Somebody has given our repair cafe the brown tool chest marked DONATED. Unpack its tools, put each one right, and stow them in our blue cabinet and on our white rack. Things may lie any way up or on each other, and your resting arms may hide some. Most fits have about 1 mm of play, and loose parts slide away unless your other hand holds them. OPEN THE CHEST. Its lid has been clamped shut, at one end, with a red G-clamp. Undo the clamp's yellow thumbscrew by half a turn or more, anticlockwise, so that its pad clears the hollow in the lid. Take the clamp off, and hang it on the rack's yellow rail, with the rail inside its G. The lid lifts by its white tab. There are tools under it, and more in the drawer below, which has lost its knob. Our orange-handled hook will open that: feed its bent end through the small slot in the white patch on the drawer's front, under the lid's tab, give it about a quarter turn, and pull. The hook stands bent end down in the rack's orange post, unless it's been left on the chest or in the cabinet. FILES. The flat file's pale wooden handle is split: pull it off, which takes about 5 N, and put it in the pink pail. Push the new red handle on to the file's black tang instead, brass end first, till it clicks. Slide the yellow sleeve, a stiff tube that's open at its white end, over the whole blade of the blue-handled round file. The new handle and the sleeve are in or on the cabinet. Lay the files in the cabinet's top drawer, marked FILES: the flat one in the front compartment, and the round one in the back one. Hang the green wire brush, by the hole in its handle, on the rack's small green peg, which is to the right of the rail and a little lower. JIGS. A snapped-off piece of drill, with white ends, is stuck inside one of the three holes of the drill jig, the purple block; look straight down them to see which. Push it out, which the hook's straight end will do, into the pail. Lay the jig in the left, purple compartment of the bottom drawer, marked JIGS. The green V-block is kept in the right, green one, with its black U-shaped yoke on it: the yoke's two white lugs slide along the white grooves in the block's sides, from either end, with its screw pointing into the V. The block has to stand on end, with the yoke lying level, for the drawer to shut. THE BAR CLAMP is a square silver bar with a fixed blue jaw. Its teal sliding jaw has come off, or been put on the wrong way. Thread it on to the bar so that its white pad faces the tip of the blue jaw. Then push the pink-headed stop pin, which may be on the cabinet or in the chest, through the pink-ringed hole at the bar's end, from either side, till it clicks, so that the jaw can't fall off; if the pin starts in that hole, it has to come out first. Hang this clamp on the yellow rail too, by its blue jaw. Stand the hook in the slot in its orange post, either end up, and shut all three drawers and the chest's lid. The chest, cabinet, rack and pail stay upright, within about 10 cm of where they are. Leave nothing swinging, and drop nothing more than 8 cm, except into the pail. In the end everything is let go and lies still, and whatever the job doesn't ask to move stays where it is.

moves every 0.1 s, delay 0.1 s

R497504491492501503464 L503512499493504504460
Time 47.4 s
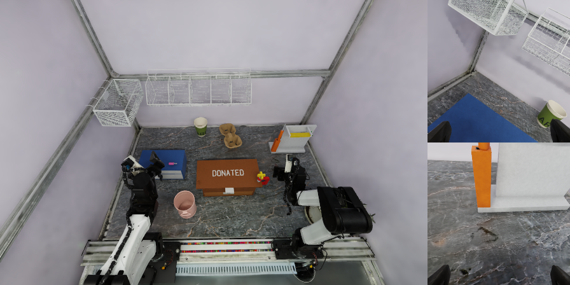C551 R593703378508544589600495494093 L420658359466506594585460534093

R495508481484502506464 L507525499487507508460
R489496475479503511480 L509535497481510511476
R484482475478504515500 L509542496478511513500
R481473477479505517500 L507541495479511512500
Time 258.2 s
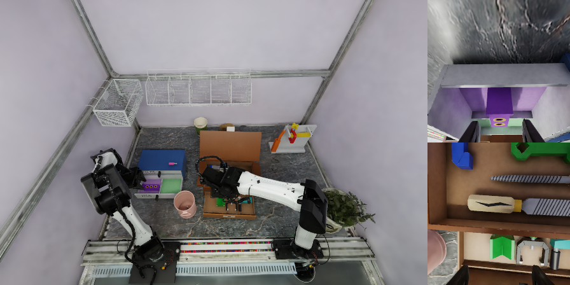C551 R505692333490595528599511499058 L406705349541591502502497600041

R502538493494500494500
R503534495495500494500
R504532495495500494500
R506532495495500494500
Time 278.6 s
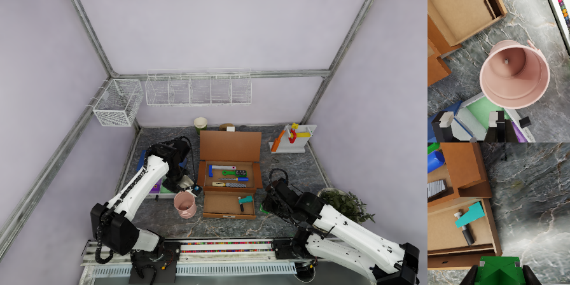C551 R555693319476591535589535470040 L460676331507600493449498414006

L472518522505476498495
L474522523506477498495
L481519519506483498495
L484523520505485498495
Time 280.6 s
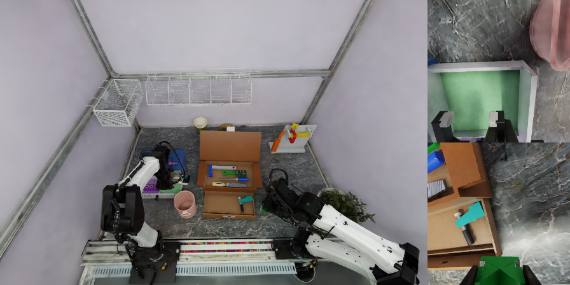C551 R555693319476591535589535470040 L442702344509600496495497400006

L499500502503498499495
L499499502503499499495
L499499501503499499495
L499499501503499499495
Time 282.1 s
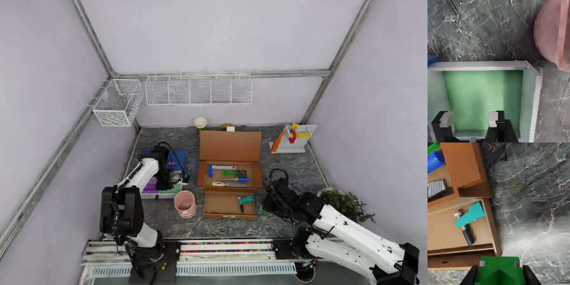C551 R555693319476591535589535470040 L442703345510600499496500400006

L501518503
L501519503
L501517504
L501517503
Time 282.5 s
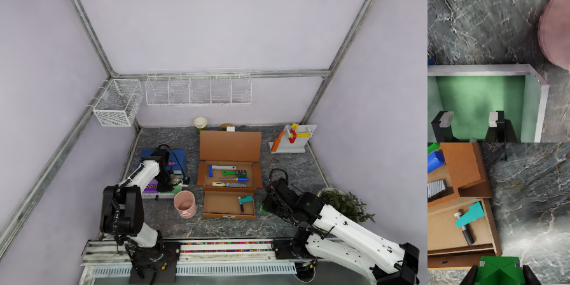C551 R555693319476591535589535470040 L442706344510600500496501400006

L501515502
L501514501
L501513500498500500495
L501514499
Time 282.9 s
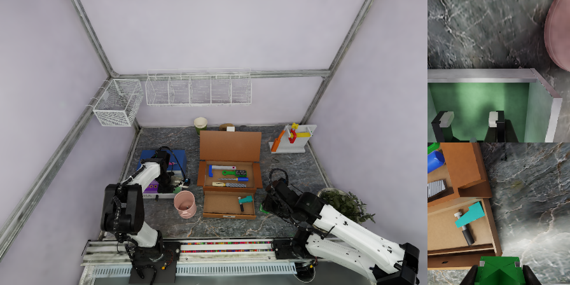C551 R555693319476591535589535470040 L442710344510600501496501400006

L501512499
L501509499
L501507500
L501506500
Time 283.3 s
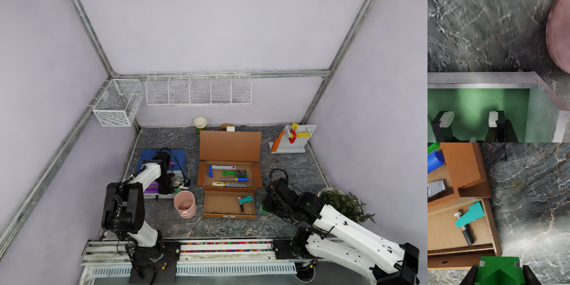C551 R555693319476591535589535470040 L442712344510600501496501400006

L501506499
L501505499
L501504499
L500502499
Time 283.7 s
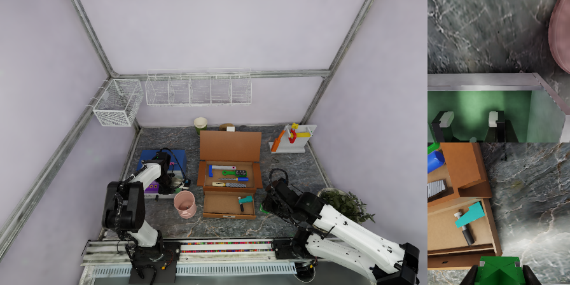C551 R555693319476591535589535470040 L442713344510600500496500400006

hold
hold
L500500500500500500514
L500500500500500500511
L500500500500500500508
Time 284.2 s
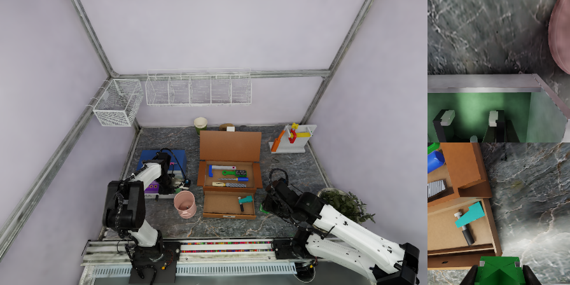C551 R555693319476591535589535470040 L442713344510600499497499400013

hold
hold
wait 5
R499500500 L498487492496498502500
R498500500500500502490 L495475484493496503500
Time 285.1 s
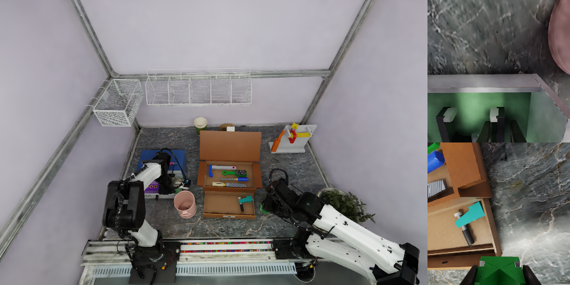C551 R555693319476591535589535470040 L442713344510600499497499400017

R498500500 L494469482492496503500
R491499500497499503490 L496459485497493507500
R483498500495498504490 L499453486501490511500
R478496500493498506490 L500452487503488513500
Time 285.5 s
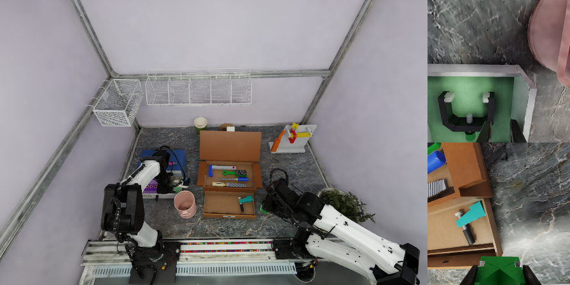C551 R554692318475590535589536471040 L441707341509599494501494400017

R469493501490498507490 L505452489508486514500
R462492501488497509490 L507454490511484515500
R466492501490498508490 L504465491510487513500
R463492500488498509490 L507466493514486511500
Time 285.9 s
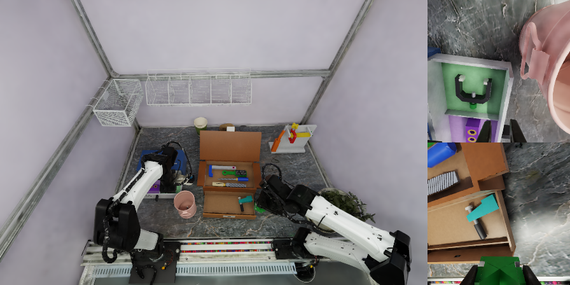C551 R547691320472593525588535468040 L447693338498600503510504401017

R460490499486498509490 L510466494519484510500
R454489501483498509490 L518464493524484508540
R453490499481498508490 L521463493528484504540
R455491497480498507490 L519467493529482500539
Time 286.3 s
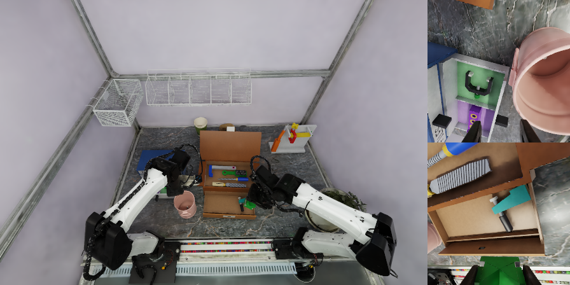C551 R535688322466593514586537464040 L455684335492598519518520404046

R457491495480498507490 L518472492529482497519
R457491495480499506490 L519478491528483493510
R458492494480499506490 L520480491528484490500
R459492494480499505490 L520481494528484485500
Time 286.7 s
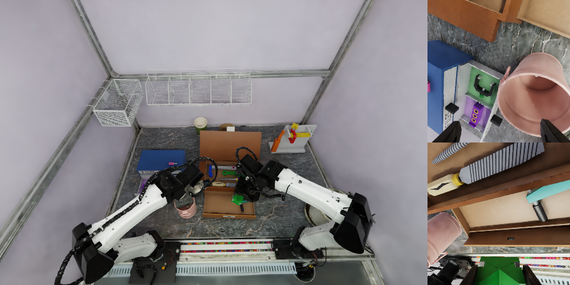C551 R523685325461592502584536460040 L464678329492592538525539411074

R462493494480499505490 L521480496528484481500
R466494493481499504490 L520481499526483477500
R470495492482499503490 L520480500525483475500
R474496491483499502490 L519480501523484473500
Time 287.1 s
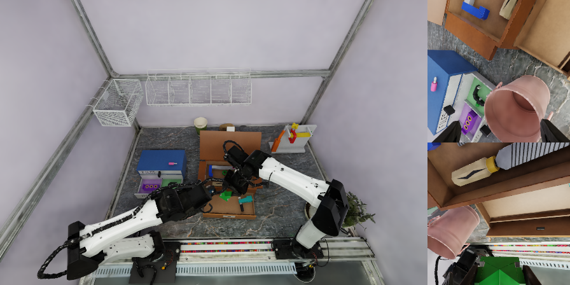C551 R509681329456589488582534454040 L473676322503582557539552424074

R476497490484499502490 L519480500521485472500
R480498489486499501490 L519480500519485471500
R482499489487498501490 L519479500517485470500
R484499489488498501490 L519479500515486469500
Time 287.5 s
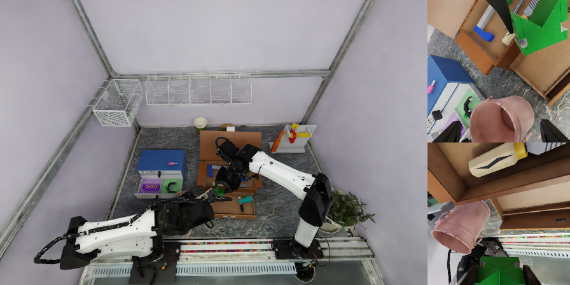C551 R501680330454587480581532451040 L479674318515571568556551434074

R485500490489499501490 L518479499514486469500
R488501490489499500490 L518477498513488469500
R490501490490499500490 L518477498511489471500
R492502490491498500490 L514478501510490476500
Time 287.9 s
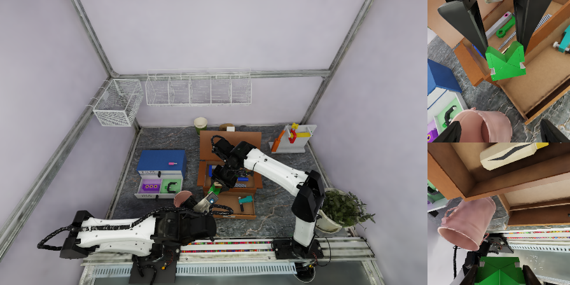C551 R497678331453585477581531450040 L486673314527561574571540442074

R495503489492499500490 L512481506508492480500
R496503489493499500490 L511485509508494484500
R497503489494499500490 L509488510507495487500
R497503489494498500490 L506489511507496491500
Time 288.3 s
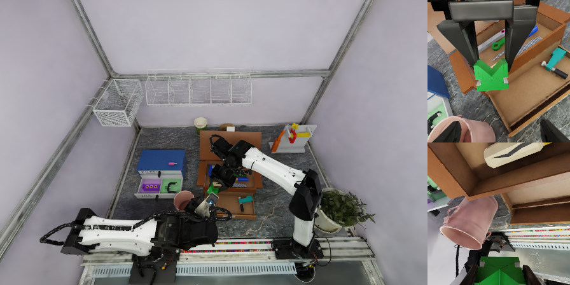C551 R496678331453585475581530450040 L490672313533555577578530445074

R497503489494498500490 L503489513507496494500
R497503489494498500490 L501491515506496496500
R497503491495499500490 L500492513506497498500
R498503494496499500490 L499492510505497498500
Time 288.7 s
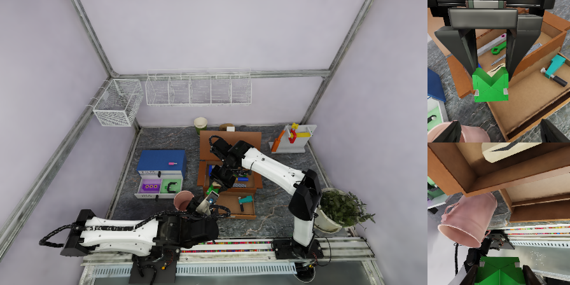C551 R496678329453584473581530450040 L491672315534553578580527447074

R499502497 L499492507505498498500
L498492506504498498500
L498492505504498498500
L498492505504498498500
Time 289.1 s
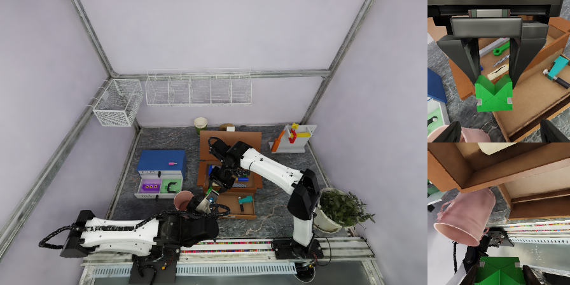C551 R495679328453583470581528449040 L491672316533552578580528447074

L499491505504498498500
L499491505504498498500
L498492505504498498500
L498493504504498498500
L498495503503498499500
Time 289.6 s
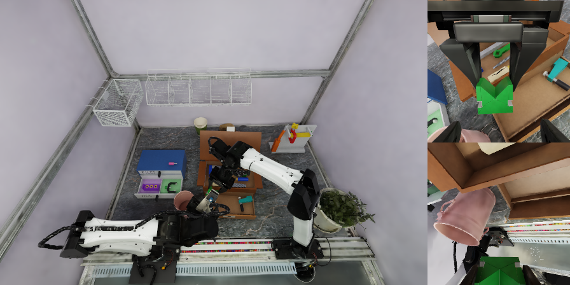C551 R495679328453583470581528449040 L492671316534551579581527448074

L498497502
L499499501
hold
hold
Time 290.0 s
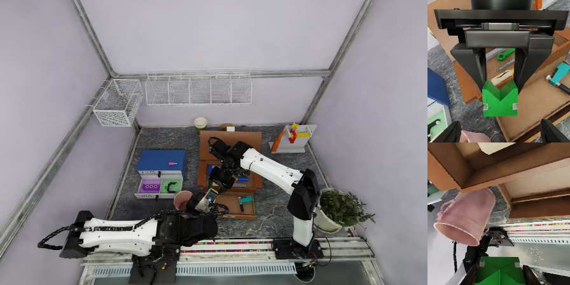C551 R495679328453583470581528449040 L491670317533549581582528450074

hold
hold
L506502506501501499500
L509504511502501498500
L511505512502502497500
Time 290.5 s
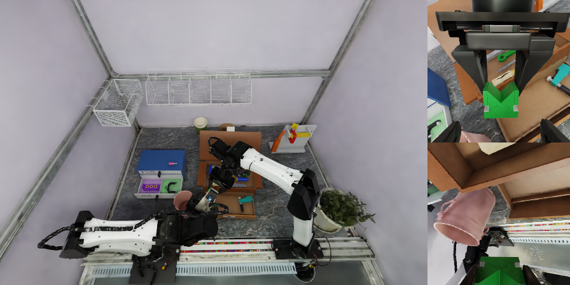C551 R495679328453583470581528449040 L491670318532548582582528451074

L511506510501503497500
L512505507500504497500
L511505506499503498500
L510505503499503498500
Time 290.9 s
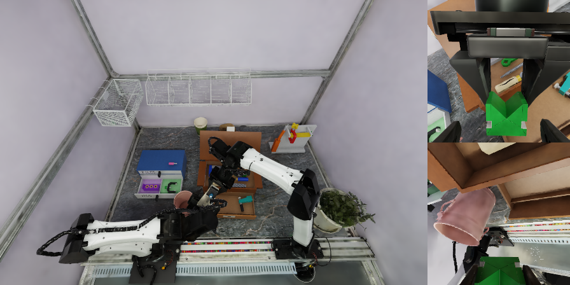C551 R495679328453583470581528449040 L492672322531545584583529453074

L508506503499503499500
L505508503499503499500
L504509504
L505508502498502499500
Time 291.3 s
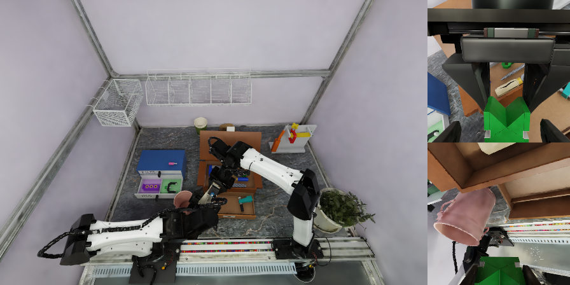C551 R495679328453583470581528449040 L493673324531544584583530453074

L506504500498503499500
L506503498498503499500
L505502498498503498500
L505502498498503498500
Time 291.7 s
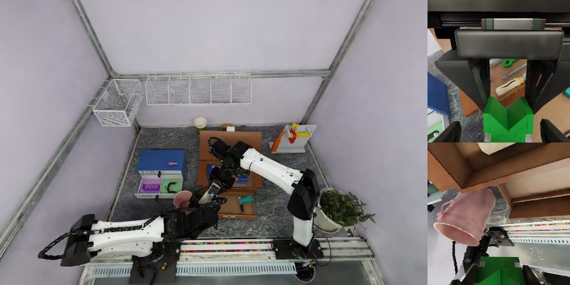C551 R495679328453583470581528449040 L493675325531545584583531454074

L505502498498503498500
L504502498498502499500
L502501499
hold
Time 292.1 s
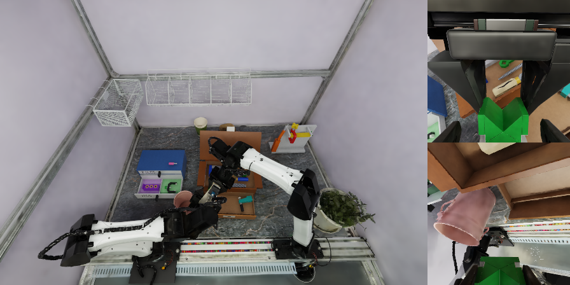C551 R495679328453583470581528449040 L494675325533545583583529452074

hold
hold
L500499500500500500460
L500499500500500500460
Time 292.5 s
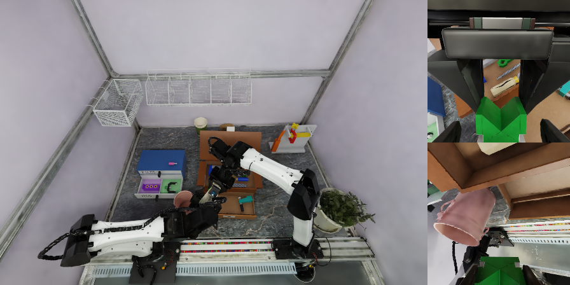C551 R495679328453583470581528449040 L494675325533546582582528451065

L500499500500500500460
L499499500500499500461
L499499500500500500462
L499499500500500500462
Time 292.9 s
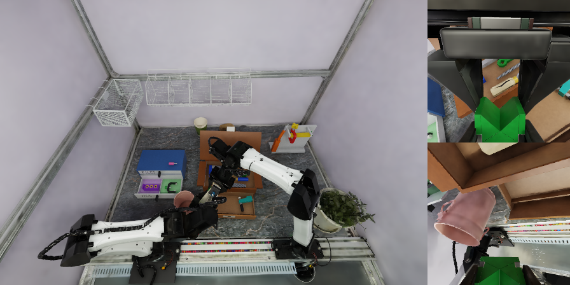C551 R495679328453583470581529449040 L494675325533546582582528451040

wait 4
R501500500500500499516
R501500500500500499516
R501500500500500500515
L501498501
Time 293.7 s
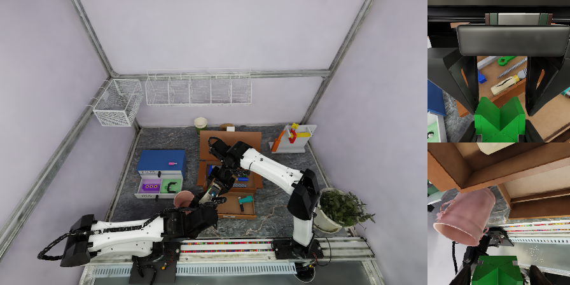C551 R495679328453583470581528449054 L493676324533547582582529451040

L502498501
L502498501
R501500499500500499500 L502498500
R503500498499499499500 L502498500
R507494499 L502498500
R511487501 L502498500
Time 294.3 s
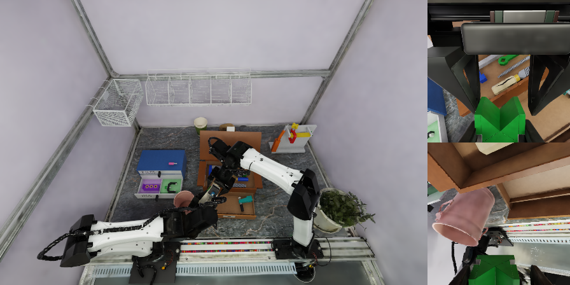C551 R495679328453583470582527450054 L493676325533547582582529451040

R510483503 L502498500
R510479505
R507481505500500501500
R504484505501501501500
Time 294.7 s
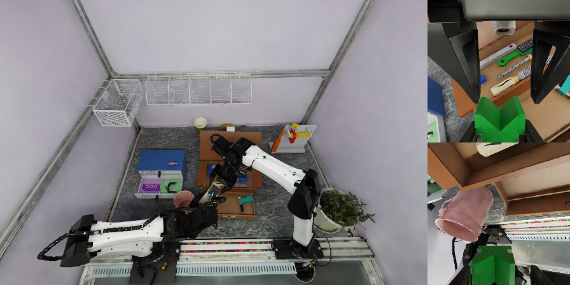C551 R498675329454583470582528450055 L494676325533546582582528451040

R502490503
R501495501
R501497501
R501497501
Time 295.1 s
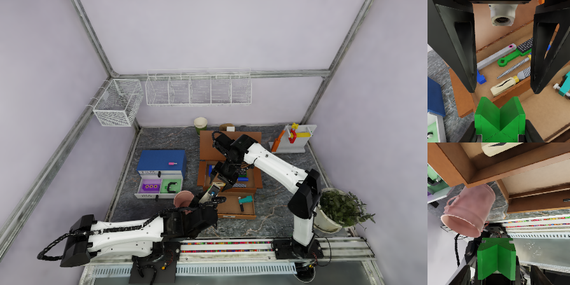C551 R499672330453583471582528450055 L494675325534546582582528451040

R500497501
R500497501
R500497501
R500497501
hold
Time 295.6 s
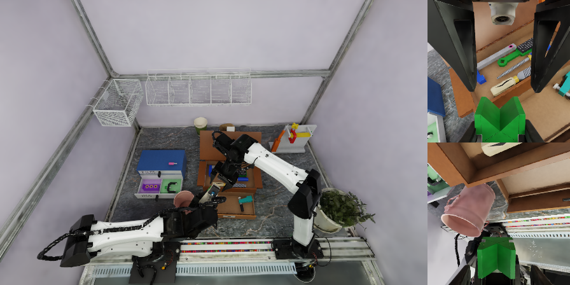C551 R499672330453583471582528450055 L494675325534546582582528451040

hold
hold
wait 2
L486499496495497502490
L471499491489494503490
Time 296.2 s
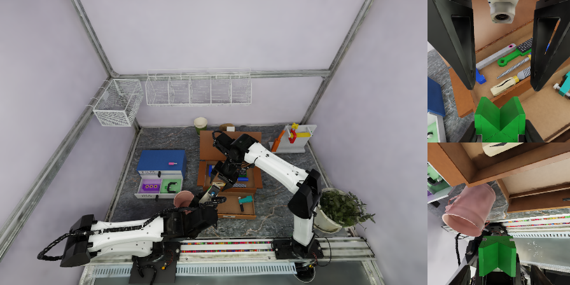C551 R499672330453583471581528449055 L493676325533547582582528451040

L464499488486493504490
L460493488483490500490
L458491489480487497490
L459490493479483495490
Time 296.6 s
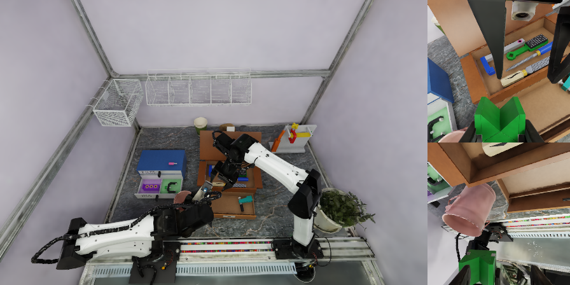C551 R499672330453583471581528449055 L486670323528553580587522455040

L461490494479480493490
L465497495480479494490
L468502495480479495490
L470507496481479495490
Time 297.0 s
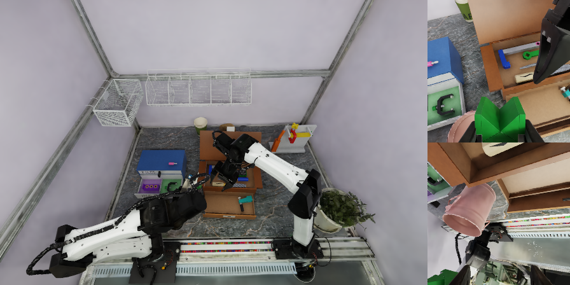C551 R499672330453583471581528449055 L477661324519562576596505472040

L472507497482478495490
L474509497483478495490
L476508497483478495490
L476509497484477494490
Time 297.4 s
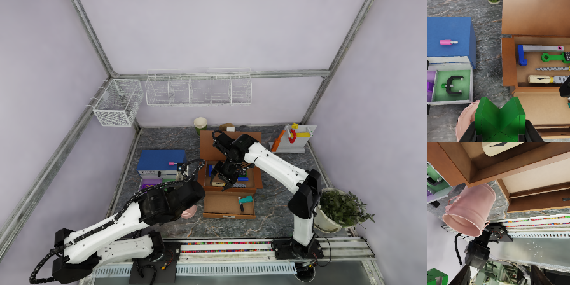C551 R499672330453583471581528449055 L470660327507570571600496495040

L477510497484477494490
L478511497485477495490
L479512497485477495490
L481512497486476495490
